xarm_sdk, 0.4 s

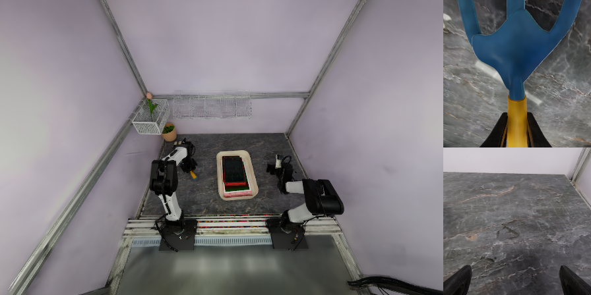R 378 -323 79, 90 -5 -43, -4 -100 4, 92. L 334 277 55, -6 0 -100, 60 -80 -3, 17. Camera -110 62 879, 63 -1 -78, -1 -100 0
right.set_servo_cartesian([377.7, -323.0, 78.6, 175.1, -64.4, 2.0])
right.set_gripper_position(850)
left.set_servo_cartesian([334.0, 277.2, 55.5, -178.2, 2.8, 36.9])
left.set_gripper_position(159)

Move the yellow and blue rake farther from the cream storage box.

left.set_servo_cartesian([327.9, 308.0, 65.9, -179.3, 0.9, 59.1])
left.set_gripper_position(0)
